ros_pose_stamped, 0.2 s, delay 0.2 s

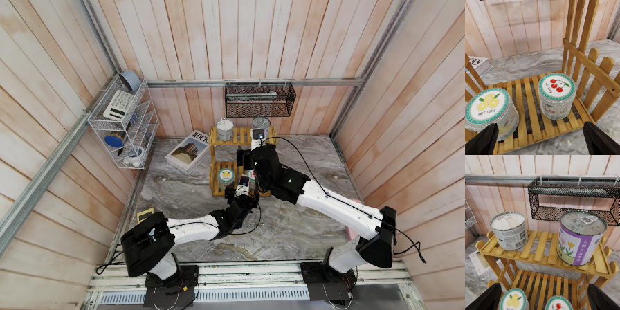R 361 -14 351, 96 15 -25, 16 -99 0, 88. L 302 11 160, 92 -25 -30, -28 -96 -5, 88. Camera -114 67 890, 63 -1 -78, -2 -100 -1
right_pose: {position: {x: 0.3607, y: -0.0136, z: 0.3509}, orientation: {x: -0.789, y: -0.063, z: -0.609, w: 0.046}}
right_gripper: {position: 0.0882}
left_pose: {position: {x: 0.3016, y: 0.0113, z: 0.1596}, orientation: {x: 0.795, y: -0.128, z: 0.590, w: 0.063}}
left_gripper: {position: 0.0879}

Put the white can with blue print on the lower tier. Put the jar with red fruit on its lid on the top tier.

right_pose: {position: {x: 0.4075, y: 0.0621, z: 0.3366}, orientation: {x: -0.788, y: -0.124, z: -0.596, w: 0.086}}
left_pose: {position: {x: 0.3209, y: -0.0119, z: 0.0878}, orientation: {x: 0.780, y: -0.173, z: 0.589, w: 0.122}}
left_gripper: {position: 0.0883}
